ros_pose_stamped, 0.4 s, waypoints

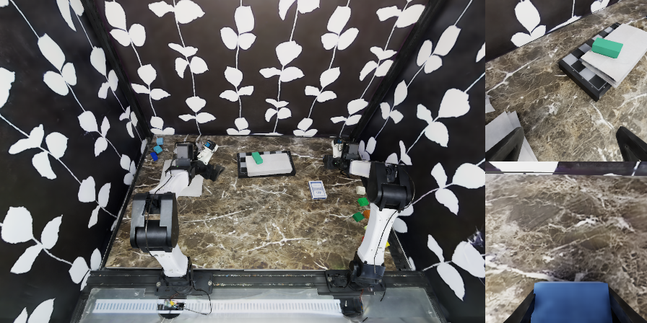R 550 -366 21, 71 0 -70, 1 -100 1, 63. L 438 217 140, 62 -52 -59, -64 -77 1, 92. Camera -134 115 885, 62 -2 -79, -2 -100 2
right_pose: {position: {x: 0.5498, y: -0.3662, z: 0.0205}, orientation: {x: 0.923, y: 0.005, z: 0.384, w: 0.001}}
right_gripper: {position: 0.0629}
left_pose: {position: {x: 0.4383, y: 0.2166, z: 0.1400}, orientation: {x: 0.838, y: -0.302, z: 0.426, w: 0.158}}
left_gripper: {position: 0.0922}

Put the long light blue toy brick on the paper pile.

right_pose: {position: {x: 0.5500, y: -0.3562, z: 0.0705}, orientation: {x: 0.924, y: 0.005, z: 0.382, w: 0.000}}
right_gripper: {position: 0.0485}
left_pose: {position: {x: 0.4383, y: 0.2166, z: 0.1390}, orientation: {x: 0.838, y: -0.305, z: 0.425, w: 0.157}}
left_gripper: {position: 0.0926}
